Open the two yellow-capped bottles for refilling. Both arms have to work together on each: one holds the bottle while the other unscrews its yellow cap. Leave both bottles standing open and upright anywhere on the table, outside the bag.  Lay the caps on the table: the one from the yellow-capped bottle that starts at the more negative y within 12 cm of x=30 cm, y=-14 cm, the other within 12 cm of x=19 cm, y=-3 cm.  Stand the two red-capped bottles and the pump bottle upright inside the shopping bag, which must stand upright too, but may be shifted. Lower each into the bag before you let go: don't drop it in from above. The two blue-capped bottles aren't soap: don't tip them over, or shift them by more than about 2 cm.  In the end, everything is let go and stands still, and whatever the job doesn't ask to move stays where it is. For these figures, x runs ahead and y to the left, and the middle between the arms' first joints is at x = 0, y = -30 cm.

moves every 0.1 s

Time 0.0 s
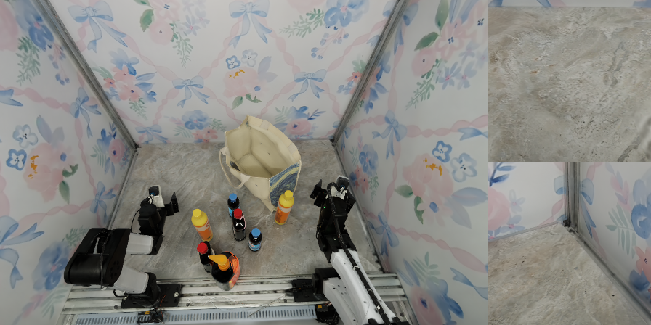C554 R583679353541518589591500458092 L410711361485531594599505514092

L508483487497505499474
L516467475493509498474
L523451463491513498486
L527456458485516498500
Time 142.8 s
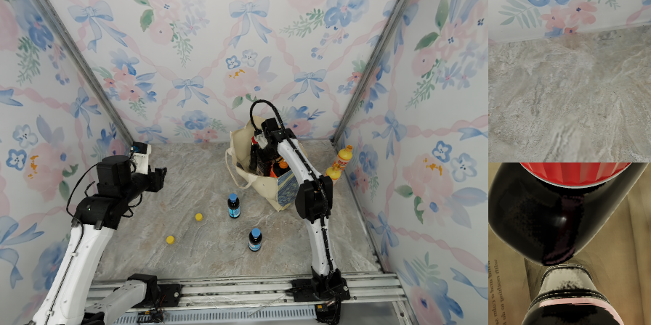C554 R521700400482592535588499548039 L426650353512553584599500485056

R501502502
R501502503
R501502503
R500502503501501500521
R500502502501500500521
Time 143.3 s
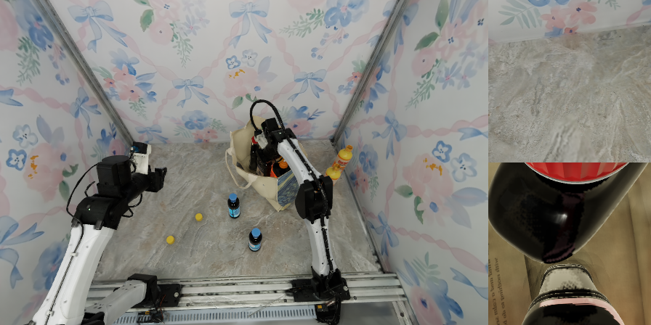C554 R521700400482592534588499548040 L426650353512553584599500485056

R500502503501500500519
R500502503
R500502502
R500502502
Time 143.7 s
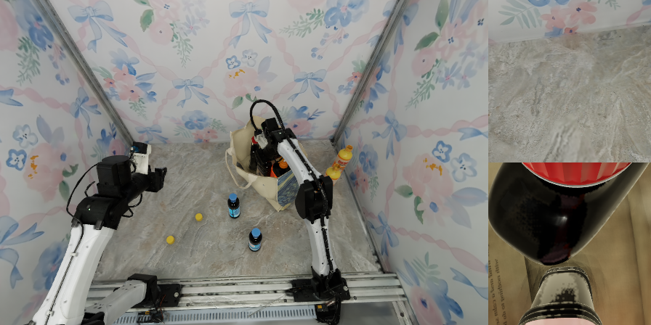C554 R521700400482592535588499548058 L426650353512553584599500485056

R500492499
R499482495
R500470492
R502464489500500500500
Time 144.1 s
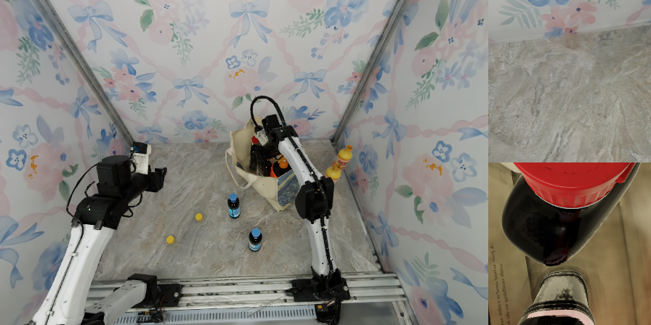C554 R521693401481590539588498548058 L426650353512553584599500485056

R502466485500500501500
R503473480498499501500
R503472479500499501500
R502464482503498503500
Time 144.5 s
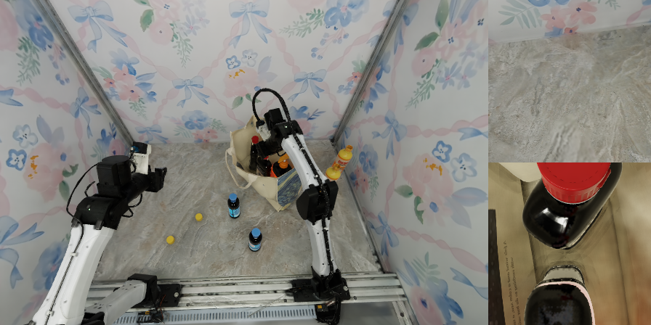C554 R522685399480589541588498548058 L426650353512553584599500485056

R502455486507498504500
R501452488509497505500
R501452491513498508500
R502451494517498510500
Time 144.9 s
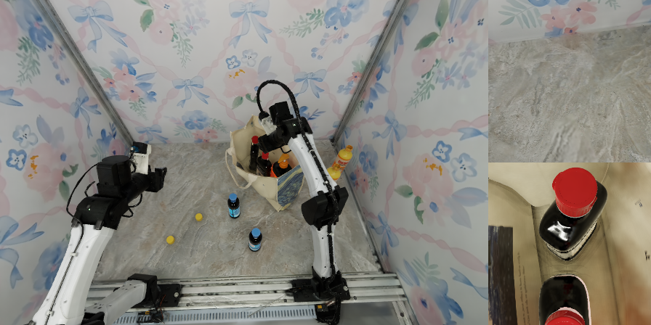C554 R522669395475582551588496548058 L426650353512553584599500485056

R504458496520499512500
R505463502523500514500
R501477506517500511500
R496485511512500508500
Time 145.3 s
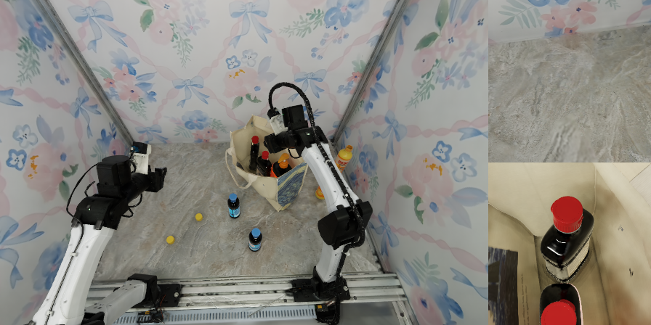C554 R525659393469569565588496547058 L426650353512553584599500485056

R493491512507499506500
R494500507502499504500
R495504503500499503500
R496505502
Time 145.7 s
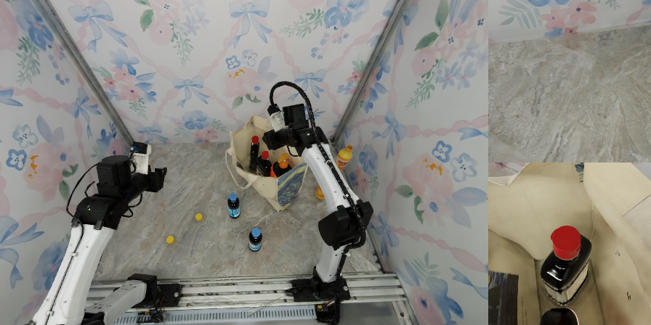C554 R524657395466565568588497547058 L426650353512553584599500485056

R497506501
R498504500
hold
hold
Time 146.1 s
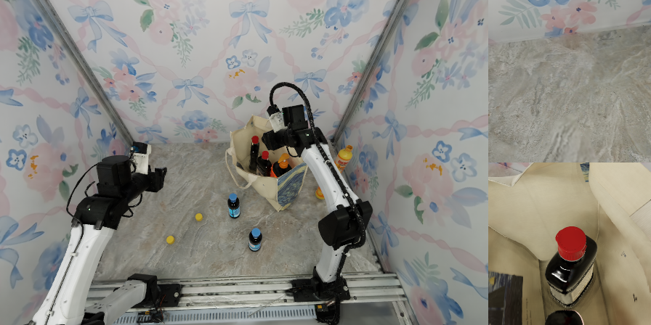C554 R524658395465565568588498547058 L426650353512553584599500485056

hold
hold
hold
hold
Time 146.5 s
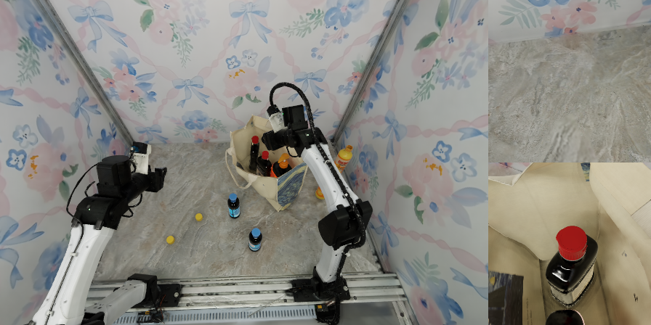C554 R523658395465565567588499547058 L426650353512553584599500485056

hold
hold
hold
hold
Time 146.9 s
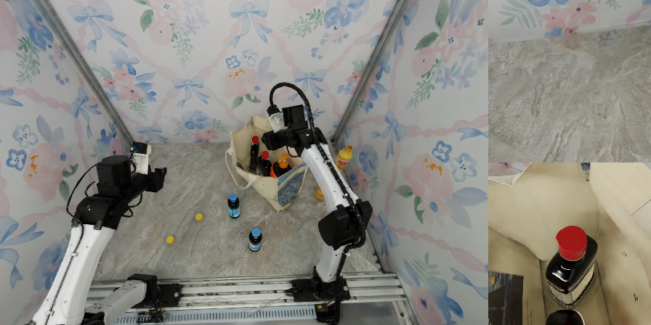C554 R523658395465565567588499547058 L426650353512553584599500485056

hold
hold
hold
hold
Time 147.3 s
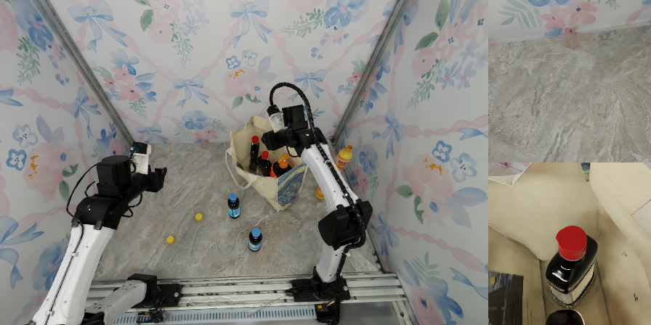C554 R523658395465565567588499547058 L426650353512553584599500485056

done
